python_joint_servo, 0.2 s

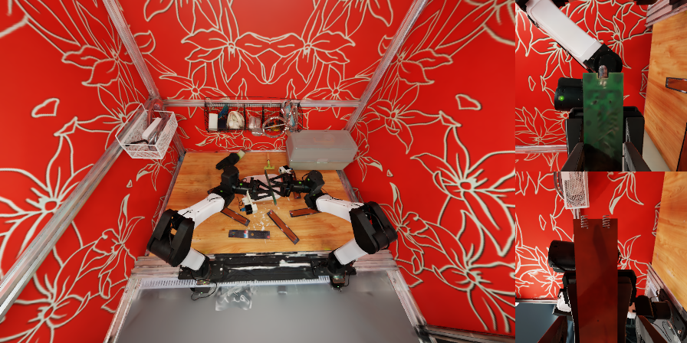R joints 23 92 45 53 -65 97, 298 -17 258, 6 100 5, -3 5 -100, 53. L joints -26 88 51 27 72 99, 255 -4 260, -15 -99 -5, 0 5 -100, 30. Camera -106 68 851, 63 -3 -78, -3 -100 2
right.servo_j([0.398, 1.601, 0.779, 0.930, -1.126, 1.698])
right.gripper.move(0.053)
left.servo_j([-0.455, 1.539, 0.895, 0.468, 1.253, 1.727])
left.gripper.move(0.030)

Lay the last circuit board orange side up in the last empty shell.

right.servo_j([0.404, 1.605, 0.780, 0.928, -1.107, 1.698])
left.servo_j([-0.458, 1.547, 0.896, 0.463, 1.255, 1.734])
left.gripper.move(0.019)
